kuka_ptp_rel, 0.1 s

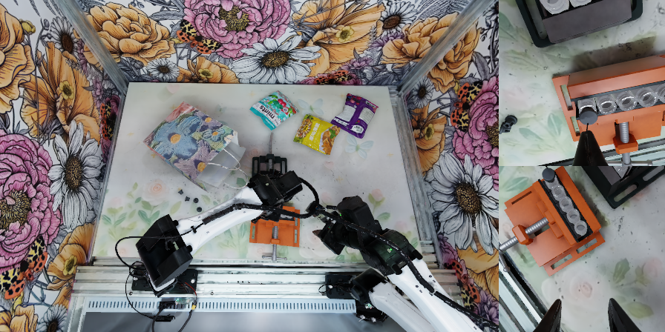R joints 33 53 43 -54 -10 -20, 166 -163 132, 26 37 -89, 82 -58 0, 41. L joints -54 109 87 -65 0 -40, 215 3 95, 3 -4 -100, -26 -97 3, 0. Camera 58 51 912, 35 0 -94, 4 -100 1

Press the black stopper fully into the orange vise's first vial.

R: PTP_REL {A1 0.12, A2 0.01, A3 -0.07, A4 0.07, A5 0.03, A6 0.26}
R: GRIP(41.7)
L: PTP_REL {A1 0.00, A2 0.35, A3 0.31, A4 0.04, A5 0.02, A6 0.01}
